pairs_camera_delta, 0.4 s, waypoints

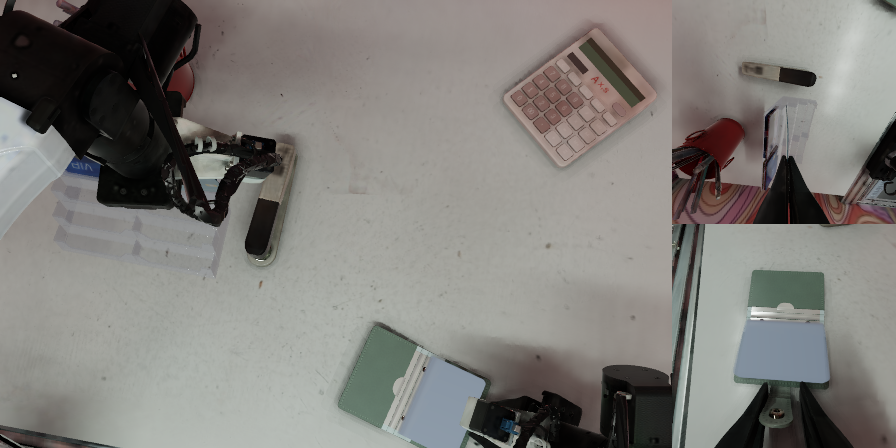R 168 224 765, -64 -7 77, 37 -90 23, 32. L -161 -48 667, 8 20 98, -6 98 -19, 0. Camera 817, -1 -24 -97

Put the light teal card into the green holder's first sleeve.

R: position x=+0 y=+0 z=+2 rotation rx=-0.3 ry=+0.1 rz=+0.1 grip=-32 | L: position x=+42 y=+34 z=-9 rotation rx=-16.0 ry=+5.5 rz=-15.9 grip=-1
